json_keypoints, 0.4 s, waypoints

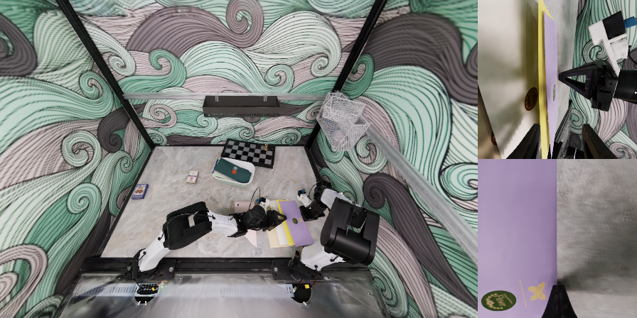R 216 -399 15, -1 7 -100, 19 -98 -7, 0. L 191 -268 55, 17 -92 -34, 7 -33 94, 44. Camera -59 -63 801, 65 0 -76, 0 -100 0
{"right": {"points": [216.8, -407.4, 134.8, 214.3, -389.7, 15.7, 218.0, -409.3, 14.4]}, "left": {"points": [170.4, -156.9, 95.6, 193.5, -278.5, 84.8, 189.2, -257.1, 24.7]}}

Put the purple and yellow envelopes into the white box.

{"right": {"points": [214.3, -422.0, 123.4, 206.5, -381.5, 10.3, 210.5, -400.4, 5.0]}, "left": {"points": [172.5, -167.2, 87.5, 195.3, -288.7, 75.7, 190.9, -266.7, 15.3]}}
